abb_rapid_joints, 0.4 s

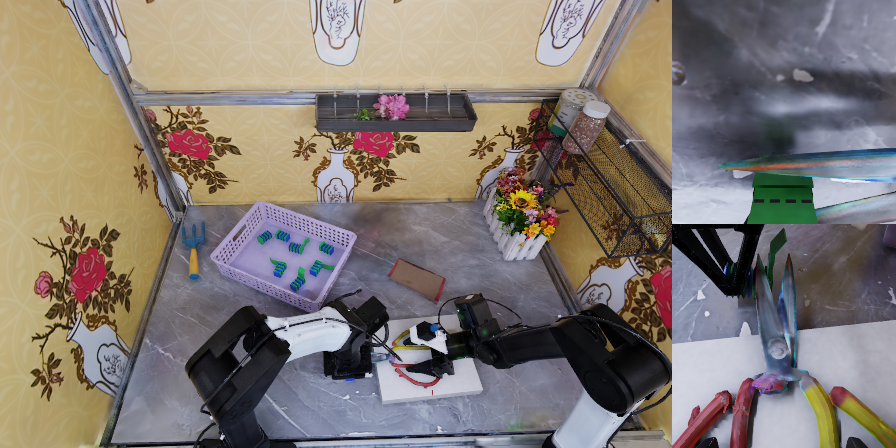R joints 28 101 32 17 -53 -44, 226 -43 41, -2 87 -49, 100 1 -1, 61. L joints -46 94 51 -44 4 -51, 180 99 32, -2 -8 -100, 8 -99 8, 22. Camera -147 113 910, 67 3 -74, 4 -100 0
T_ROB_R: MoveAbsJ [27.6,101.1,31.6,17.3,-52.8,-44.1], vmax, fine, tool0;
T_ROB_R: g_MoveTo 60.9;
T_ROB_L: MoveAbsJ [-46.2,94.4,51.0,-43.9,4.5,-51.1], vmax, fine, tool0;
T_ROB_L: g_MoveTo 21.8;

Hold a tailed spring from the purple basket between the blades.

T_ROB_R: MoveAbsJ [27.6,101.3,31.6,17.5,-52.8,-44.1], vmax, fine, tool0;
T_ROB_R: g_MoveTo 60.6;
T_ROB_L: MoveAbsJ [-46.1,94.4,50.9,-43.3,4.1,-51.1], vmax, fine, tool0;
T_ROB_L: g_MoveTo 17.4;
